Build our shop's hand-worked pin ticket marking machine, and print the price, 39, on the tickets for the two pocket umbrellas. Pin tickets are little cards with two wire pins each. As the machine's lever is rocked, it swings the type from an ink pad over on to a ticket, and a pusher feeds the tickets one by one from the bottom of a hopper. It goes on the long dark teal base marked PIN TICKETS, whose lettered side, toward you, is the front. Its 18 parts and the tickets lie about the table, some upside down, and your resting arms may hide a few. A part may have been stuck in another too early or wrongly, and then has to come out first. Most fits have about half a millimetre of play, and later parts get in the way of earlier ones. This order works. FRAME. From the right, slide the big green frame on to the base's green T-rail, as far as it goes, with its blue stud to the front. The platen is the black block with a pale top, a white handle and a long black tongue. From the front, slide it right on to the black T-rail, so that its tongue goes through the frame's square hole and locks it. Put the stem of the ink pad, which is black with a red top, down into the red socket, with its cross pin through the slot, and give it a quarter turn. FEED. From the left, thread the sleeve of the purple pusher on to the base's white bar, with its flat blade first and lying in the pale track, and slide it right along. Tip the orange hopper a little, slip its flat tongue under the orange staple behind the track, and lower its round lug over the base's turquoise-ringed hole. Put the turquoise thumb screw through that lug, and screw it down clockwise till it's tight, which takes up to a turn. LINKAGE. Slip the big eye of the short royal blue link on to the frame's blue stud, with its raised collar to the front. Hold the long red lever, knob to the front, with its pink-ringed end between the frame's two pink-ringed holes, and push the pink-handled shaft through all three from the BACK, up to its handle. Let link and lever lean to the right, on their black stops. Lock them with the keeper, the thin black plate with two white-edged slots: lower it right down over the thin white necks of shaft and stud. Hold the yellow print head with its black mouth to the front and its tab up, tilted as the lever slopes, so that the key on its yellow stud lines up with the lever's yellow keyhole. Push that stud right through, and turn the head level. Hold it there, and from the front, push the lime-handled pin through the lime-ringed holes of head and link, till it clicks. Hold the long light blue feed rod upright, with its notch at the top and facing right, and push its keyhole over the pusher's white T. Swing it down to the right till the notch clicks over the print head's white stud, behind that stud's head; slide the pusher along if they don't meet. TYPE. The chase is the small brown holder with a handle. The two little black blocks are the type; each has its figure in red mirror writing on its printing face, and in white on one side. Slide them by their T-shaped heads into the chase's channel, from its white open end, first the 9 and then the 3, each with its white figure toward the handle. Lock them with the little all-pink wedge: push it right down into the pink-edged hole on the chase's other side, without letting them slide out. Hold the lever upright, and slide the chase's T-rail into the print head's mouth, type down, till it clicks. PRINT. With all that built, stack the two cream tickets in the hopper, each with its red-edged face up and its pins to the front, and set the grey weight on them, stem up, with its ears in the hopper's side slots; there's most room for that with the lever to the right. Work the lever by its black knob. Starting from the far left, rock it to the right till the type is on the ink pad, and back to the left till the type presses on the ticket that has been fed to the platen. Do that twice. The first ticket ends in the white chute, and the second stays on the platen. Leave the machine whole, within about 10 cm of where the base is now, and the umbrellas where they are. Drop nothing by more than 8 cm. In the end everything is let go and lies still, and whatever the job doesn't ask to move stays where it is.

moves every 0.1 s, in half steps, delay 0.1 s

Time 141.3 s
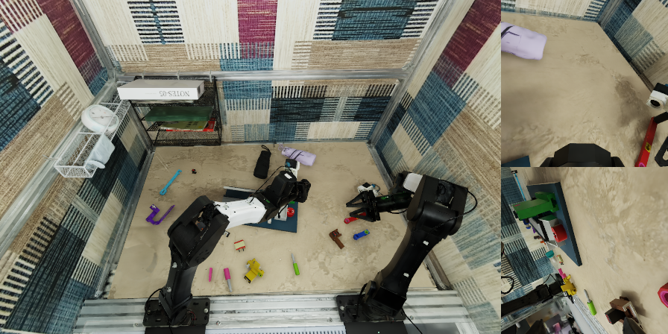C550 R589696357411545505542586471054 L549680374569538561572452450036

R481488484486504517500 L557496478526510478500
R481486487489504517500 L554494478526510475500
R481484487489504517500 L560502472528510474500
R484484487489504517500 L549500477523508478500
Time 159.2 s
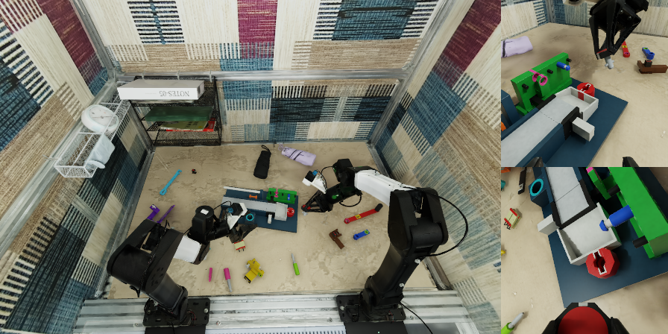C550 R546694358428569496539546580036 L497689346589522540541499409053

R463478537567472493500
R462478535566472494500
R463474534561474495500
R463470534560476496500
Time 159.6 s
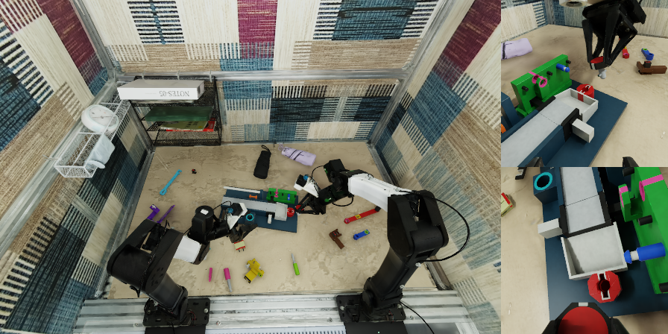C550 R540695359431572500527526593036 L497689345589522540541499409053

R467470536556482498500
R472470535552484500500
R479478534543490501500
R487486532534494503500
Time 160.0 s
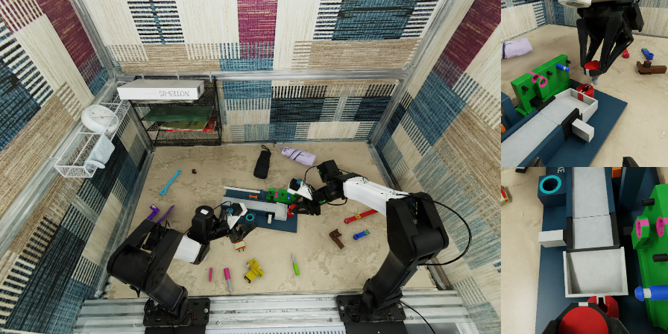C550 R536695359431572505519511598036 L497689345589522540541499409053

R492490528528496502500
R492490525525498502500
R492488525523498502500
R492490525520498502500
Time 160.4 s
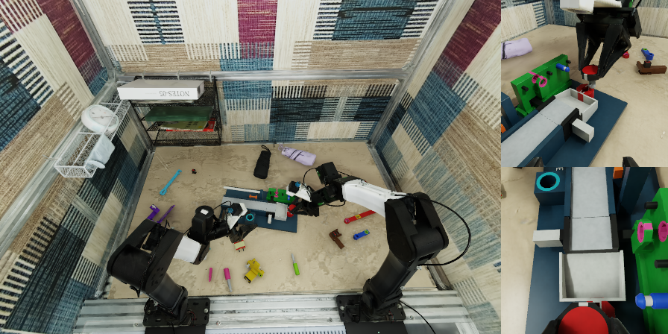C550 R536697359431572507518508598036 L497689345589522540541499409053

R494492524520498502500
R495496522517498501500
R496496519516500500500
R495494522514500501500
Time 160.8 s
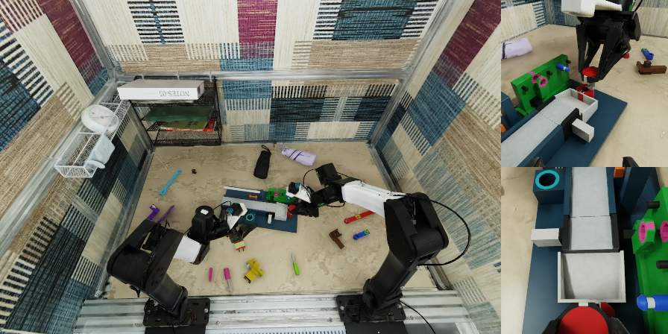C550 R535698360431572507517506598036 L497689345589522540541499409053

R495492522514500501500
R495490522514500501500
R494492521514500501500
R494492521514500501500
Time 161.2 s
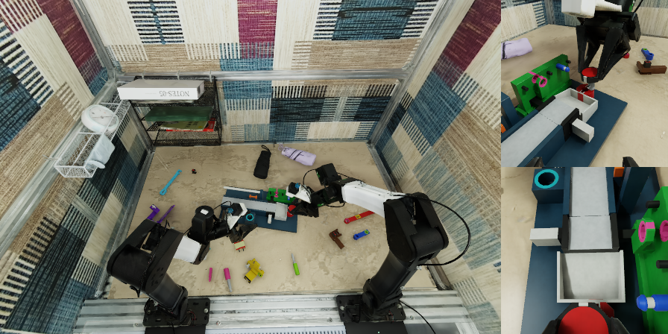C550 R535698360431572508517505598036 L497689345589522540541499409053

R496492517511500501500
R498494513508500501500
R498496507
R498496504
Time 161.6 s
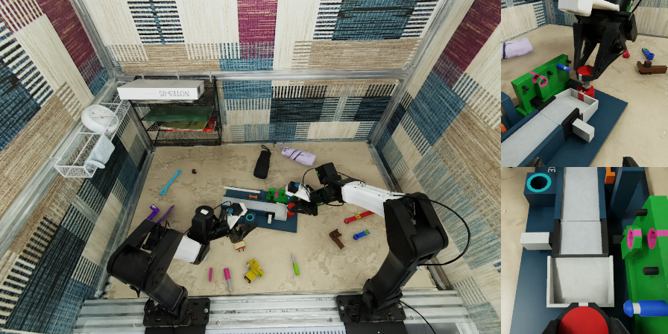C550 R535697362431571512517501598036 L497689346589522540541499409053

hold
hold
hold
R500500500500500500507
R500502500
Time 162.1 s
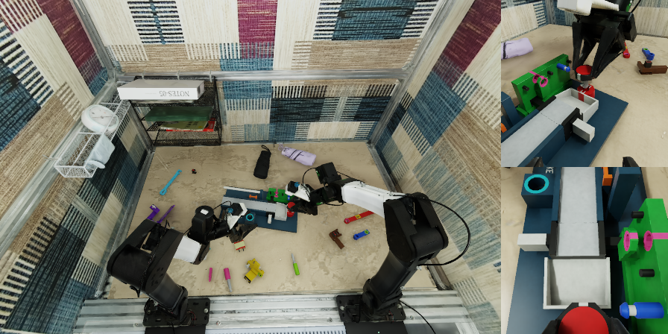C550 R535697363431571512517500598036 L497689346589522540541499409053

R500504500
R500506500502500499500
R502508499
R502508499
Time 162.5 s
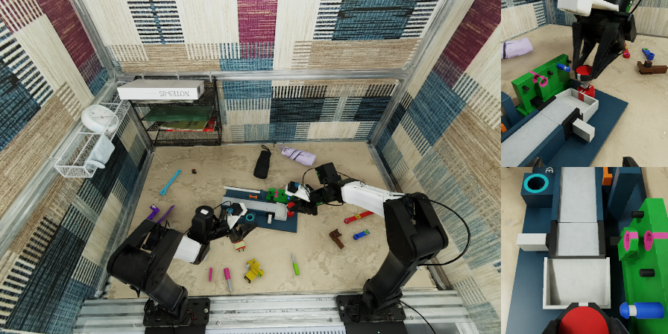C550 R535698362431571512517500599036 L497689346589522540541499409053

R501508502
R501508502
R501512502
R502514499
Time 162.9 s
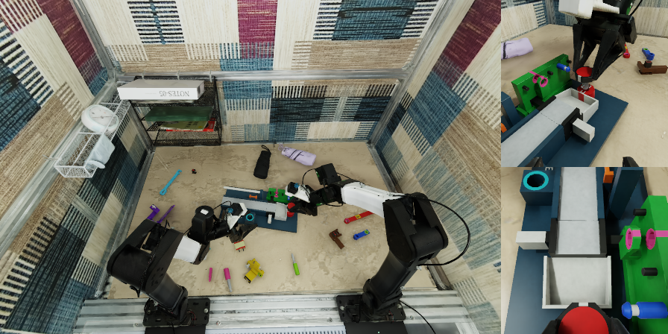C550 R535698362431571513517499599036 L497689346589522540541499409053

R500512500
R501510502
R501510502
R500510500
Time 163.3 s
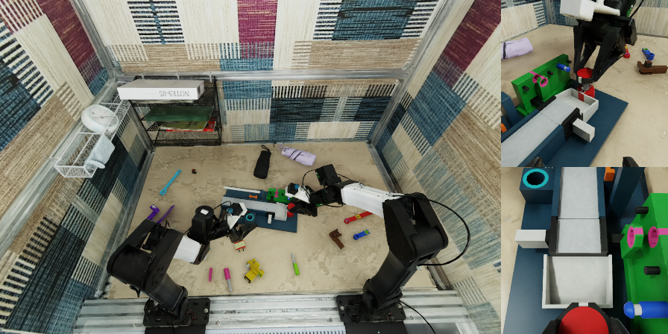C550 R535699362431571513517498599036 L497689346589522540541499409053

R500510500
R502508499
R502506499
R502506499
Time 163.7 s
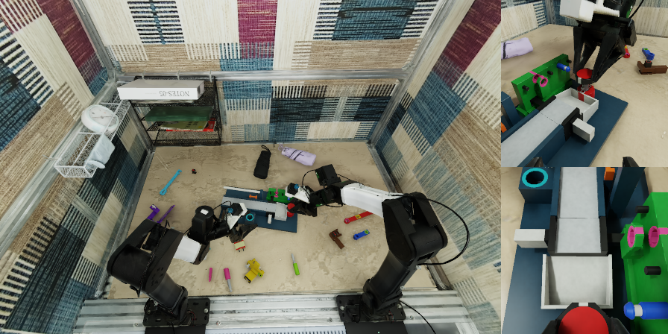C550 R535700362431571513517499599036 L497689346589522540541499409053

R502506499
R500506500
R501504502
hold
R500492500
R500492500
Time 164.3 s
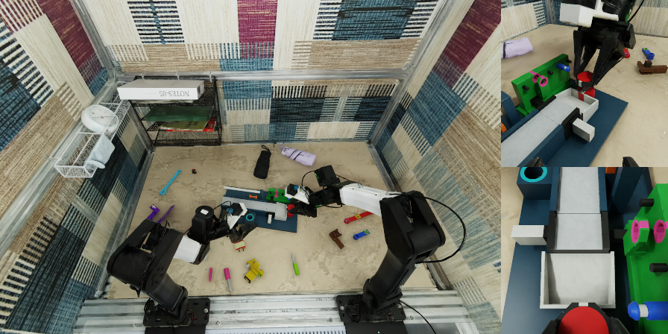C550 R535701362431572512517500599036 L497689346589522540541499409053

R500494500
R501500502502506499508
R503508503502514499500
R503512497500512497500
R502508490499508498500
R502502490
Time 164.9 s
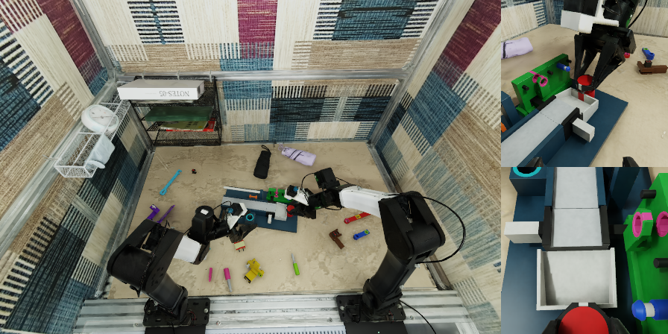C550 R535703362432572515520499598036 L497689346589522540541499409053

R504502492497496497500
R505504490497488497500
R506504498497486497500
R504504505496486498500
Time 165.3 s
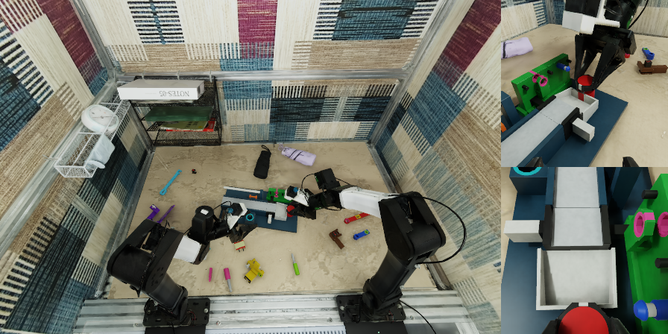C550 R535703362432572514517497598036 L497689346589522540541499409053

R502506506494488500500
R503506503496496501500
R501506502497502500500
R502508499497506500500
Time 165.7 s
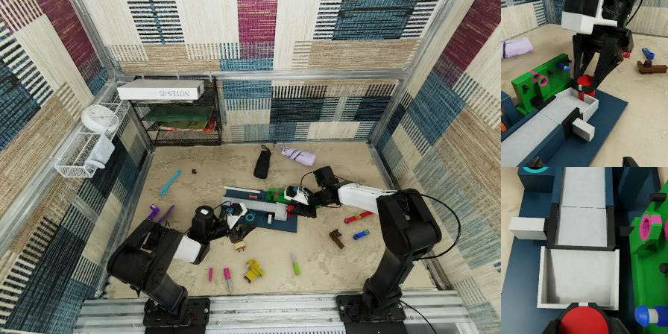C550 R535703362431572510513498599036 L497689346589522540541499409053

R502508496497508500500
R503508497499508498500
R503508497497508497500
R503508497497506497500
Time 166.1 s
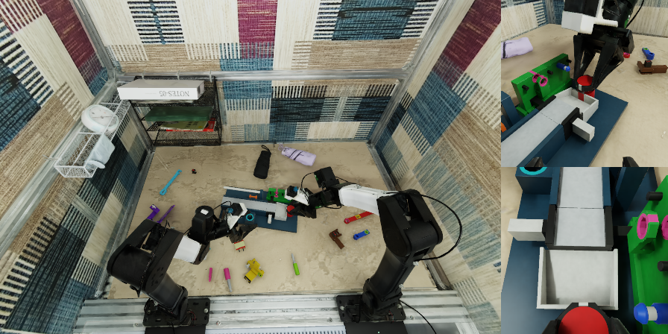C550 R535703362431571512516499599036 L497689346589522540541499409053

R503508497497504497500
R503508497
R503508497
R503508497
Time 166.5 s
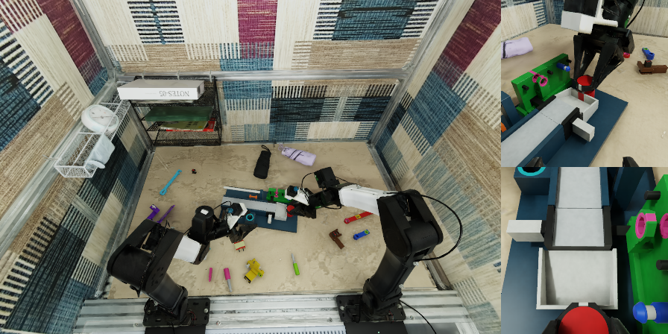C550 R535703362431571512517499599036 L497689346589522540541499409053

R503508497
R503508497
R503508497
R503508497
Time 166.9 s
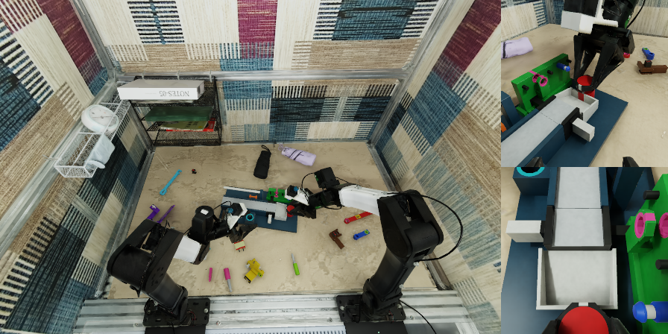C550 R535703362431571513517499599036 L497689346589522540541499409053

R503506497
R503506497
R503506497
R503506497
R503506497
R503506497
R501502504499510498500
R501498510502518499500
R501498510503524500500
R502498512503528500500
R502500512501528502500
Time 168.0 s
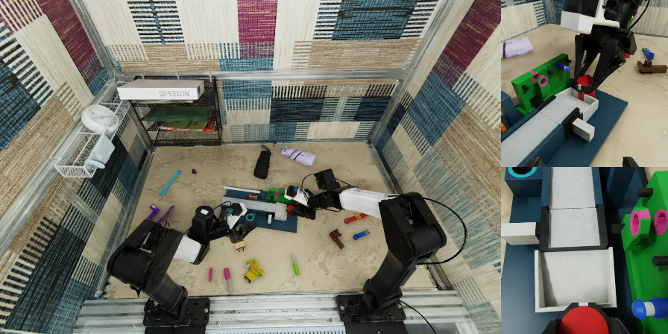C550 R535703362433571519525498597036 L497689346589522540541499409053

R503500510500530500500
R503500510498530501500
R503500510498530501500
R503500510498530501500
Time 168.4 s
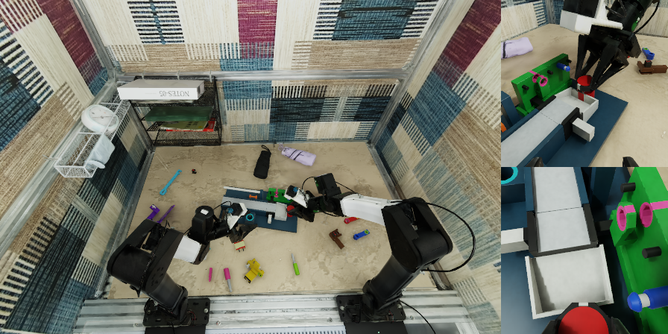C550 R535703362436571528537498593036 L497689346589522540541499409053

R502500509498530501500
R504500507498530501500
R504500507498530501500
R504500507500530503500
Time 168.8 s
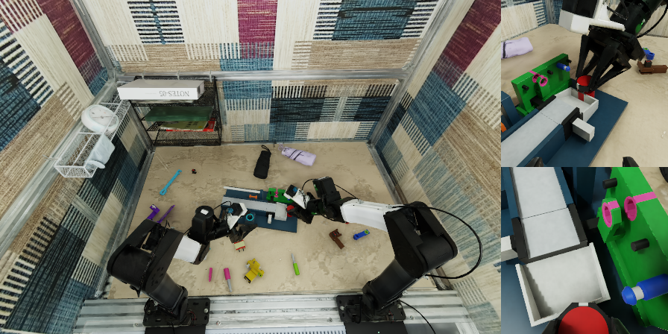C550 R535703362440572536549498587036 L497689346589522540541499409053

R504500507500530503500
R505500506497530503500
R505500506497530503500
R505500506497530503500
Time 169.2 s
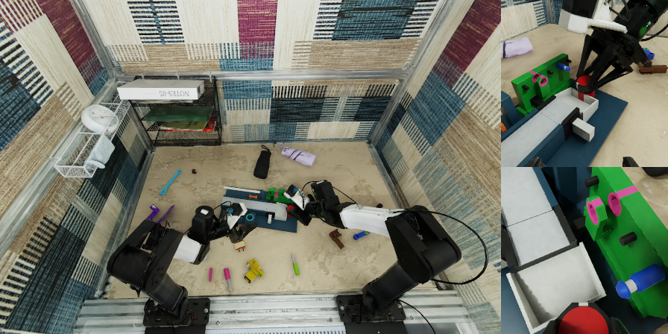C550 R535703362446572544560497580036 L497689346589522540541499409053

R505500506498530504500
R505500506498530504500
R507500505498530504500
R507500505497530503500
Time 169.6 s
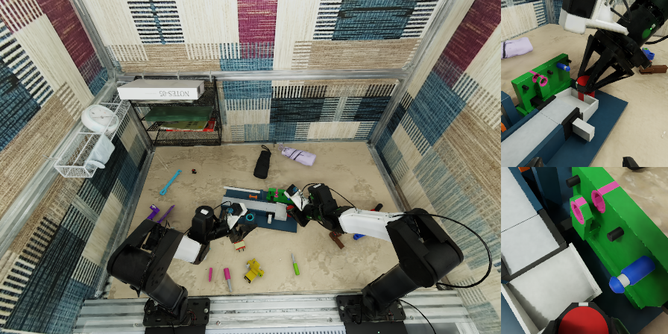C550 R535703363452571551571497571036 L497689346589522540541499409053

R507502505497530503500
R507502505497530503500
R507502505498530504500
R508502504498530504500
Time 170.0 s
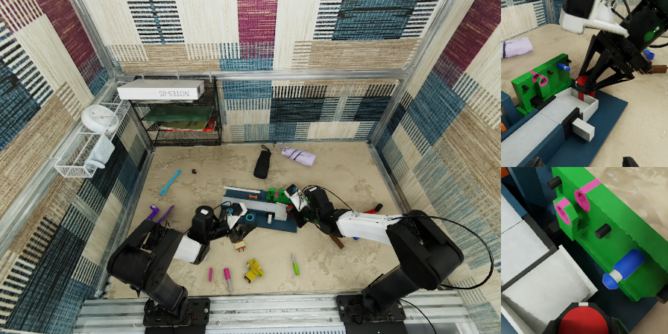C550 R535703363459571557579497561036 L497689346589522540541499409053

R508502504498530504500
R508502504497530505500
R508502504495530504500
R508502504495530504500
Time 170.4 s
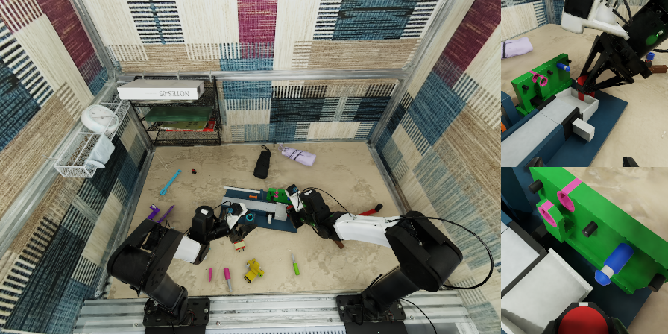C550 R535703363467571562587497550036 L497689346589522540541499409053

R507502502495530504500
R507502502495530504500
R507502502494528502500
R507502502494528502500
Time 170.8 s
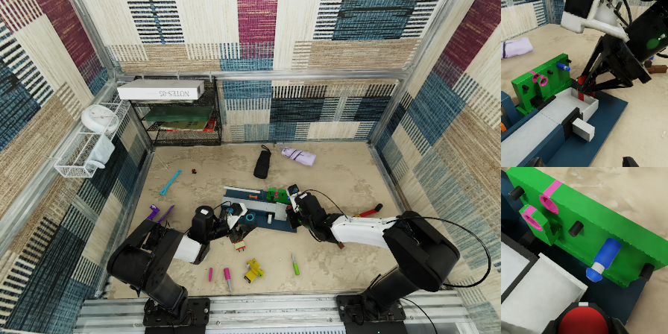C550 R535703363475570567593497537036 L497689346589522540541499409053

R507504502494528502500
R508504501494528502500
R508504501493530501500
R508504501493530501500
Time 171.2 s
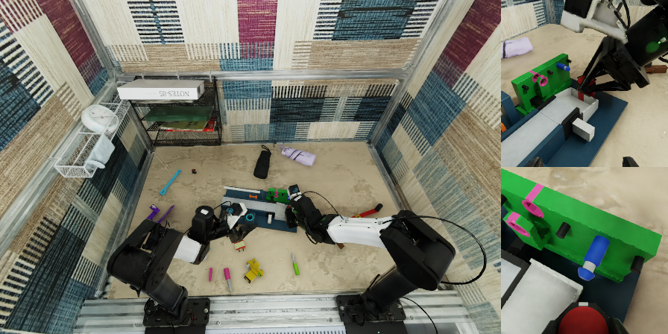C550 R535703363483570570597498525036 L497689346589522540541499409053

R507504499493530501500
R507504499493528501500
R507504499493528501500
R509504498493528501500
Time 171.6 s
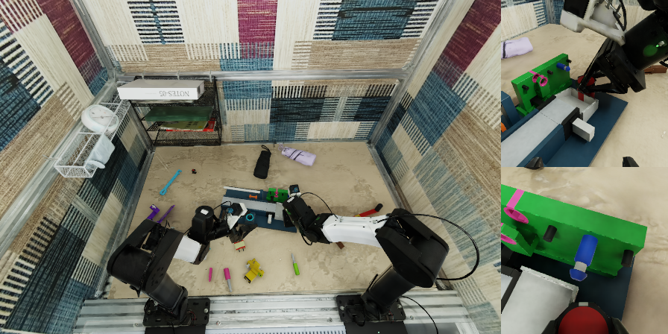C550 R535703363493570571599498512036 L497689346589522540541499409053

R509504498494528500500
R509504498494528500500
R507504496494528500500
R506504498494528502500
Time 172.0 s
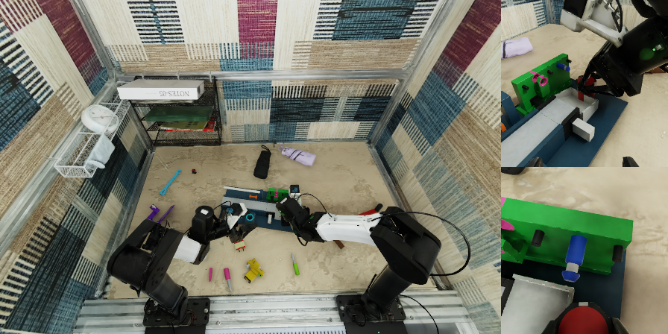C550 R535703363502570572600498499036 L497689346589522540541499409053

R506504498494528502500
R503502500494524502500
R500502500494522502500
R500502500494516502500
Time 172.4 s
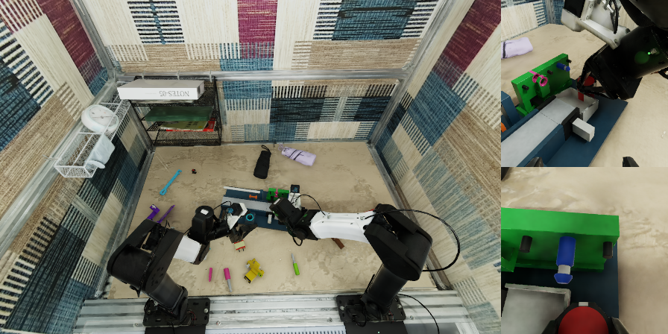C550 R535703363510570571599498487036 L497689346589522540541499409053

R498502501494512502500
R498502501495508504500
R498502501495504504500
R496500501
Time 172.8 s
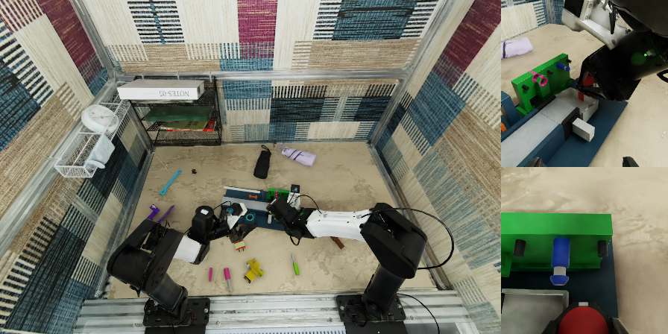C550 R535703363513570570598499483036 L497689346589522540541499409053

hold
hold
hold
hold
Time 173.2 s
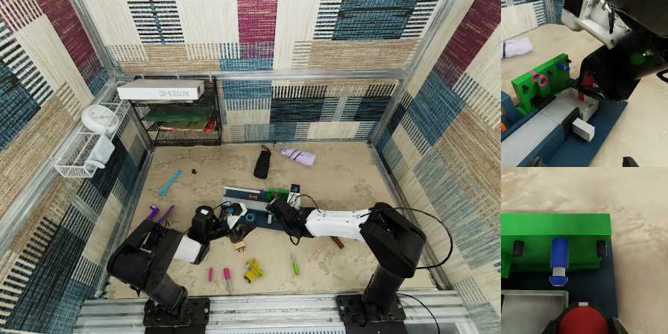C550 R535703363514570570598499482036 L497689346589522540541499409053

hold
hold
hold
hold
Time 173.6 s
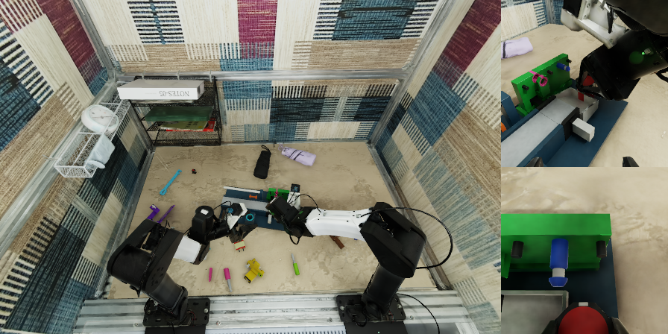C550 R535703363514571569598499482036 L497689346589522540541499409053

R497500500
R497498500501500502500
R497498500501500502517
R500498500501500502517
R500494503503502500510
R498492507506502500500
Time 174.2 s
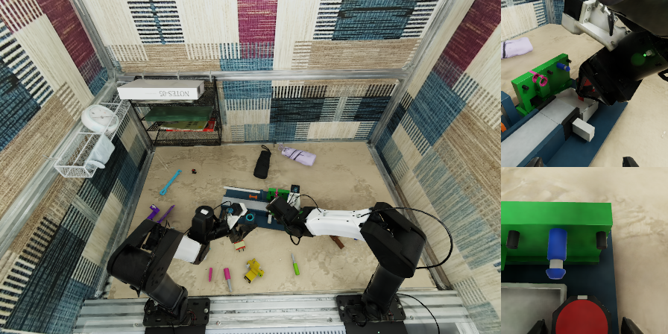C550 R535704362513573567598498483052 L497689346589522540541499409053

R499490508507502502500
R499490508507502502500
R499490508507502502500
R500492506506502500500
R501492504
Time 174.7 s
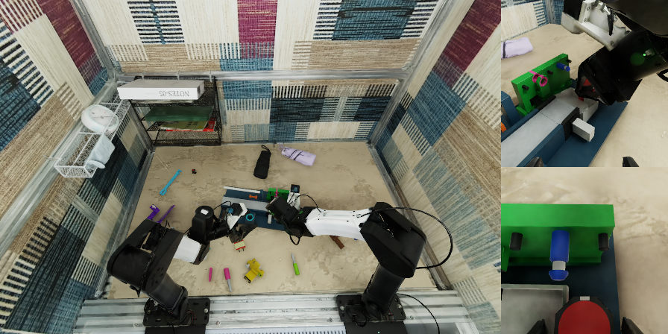C550 R535704362513572568598499482052 L497689346589522540541499409053

R503494503
R501496502
hold
hold
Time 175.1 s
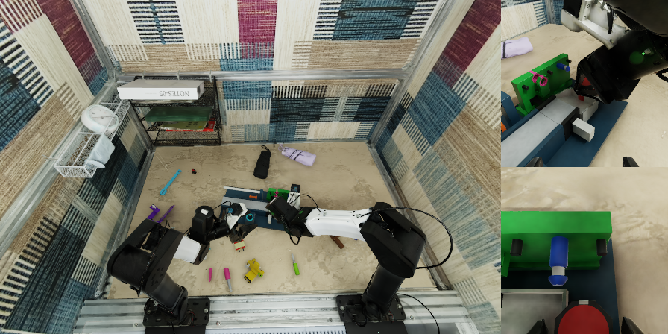C550 R535703363514571569598499482052 L497689346589522540541499409053

hold
hold
R502486487499500498500 L493508511487492503495
R505474478495500497500 L488514523474486506495
R497456471494496500500 L482500541467476507490
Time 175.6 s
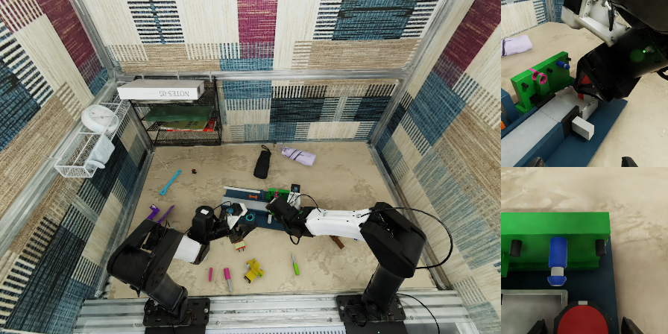C550 R536703362515572568598497481052 L497691346588526540543495410049

R487438472495494504500 L477476559468470506491
R476434484495488510500 L468460564470464505490
R468440493492482515500 L459460560467462504495
R463444497489474517500 L451468554463458505493
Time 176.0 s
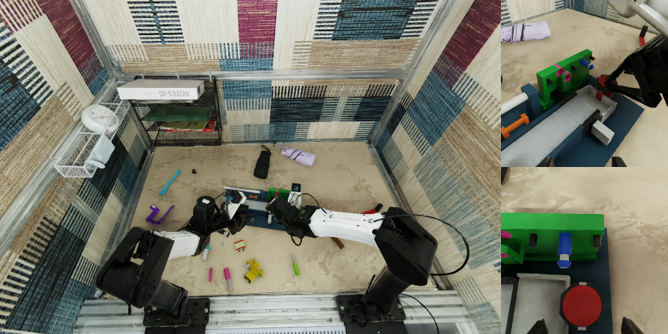C550 R534695359511572568599500484052 L494685354582532548555485418036

R457442499486464520500 L447472552461456507495
R452426502487458524500 L445480549461454507493
R447410506490452529500 L441488548463454505500
R445400500496448529500 L437502543463452505500
